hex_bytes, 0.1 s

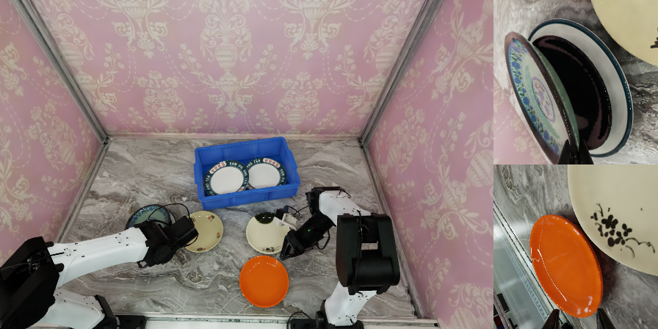R 112 816 299, -58 74 -33, 61 67 43, 30. L -295 816 353, -41 75 51, 46 66 -60, 6. Camera 886, -1 78 62, 100 1 0

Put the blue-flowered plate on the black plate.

8008008007FA8087FFADF800800800800800800FFF
